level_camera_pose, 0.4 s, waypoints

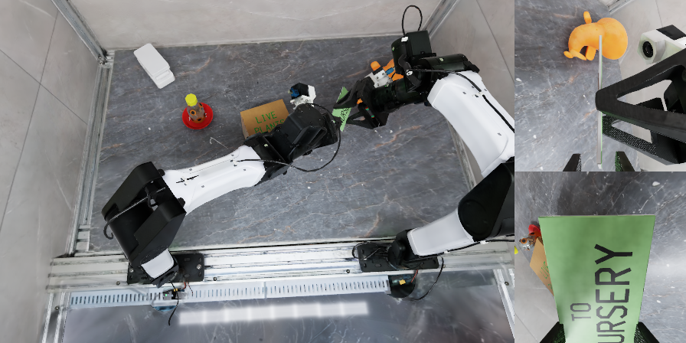R 208 617 376, -61 78 14, 67 61 -42, 51. L 174 612 341, 69 45 57, 62 -78 -13, 23. Camera 804, -1 94 34, 100 2 0
R552654344439578514567561458051 L544653335569545557562422487023

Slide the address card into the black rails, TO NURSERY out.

R552654344439578514567561458009 L546654337569544557561422486022
